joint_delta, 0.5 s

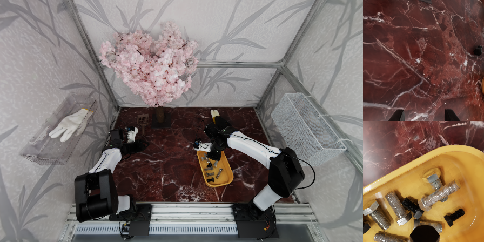R joints 35 96 71 -57 -2 -39, 263 -111 109, 8 11 -99, 96 -28 5, 11. L joints 14 78 42 -20 40 -5, 324 267 124, 54 -54 -65, -10 -80 59, 33. Camera -115 61 880, 63 -1 -77, 0 -100 1

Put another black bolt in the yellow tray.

R431554469596473387489 L500500500500500500501
